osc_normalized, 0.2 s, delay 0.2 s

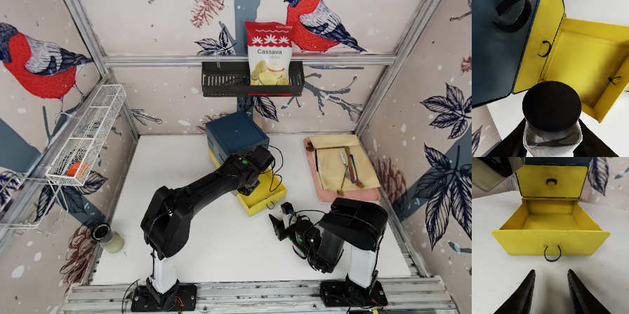R 272 -87 40, 83 44 -34, 47 -88 1, 49. L 355 52 153, 51 7 -86, -56 -72 -40, 47. Camera -133 85 883, 64 -2 -77, -2 -100 1

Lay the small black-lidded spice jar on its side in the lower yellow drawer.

[0.000, 0.000, 0.000, 0.000, 0.000, 0.000, -0.03, 0.021, -0.077, -0.047, 0.023, 0.093, -0.086, 0.94]
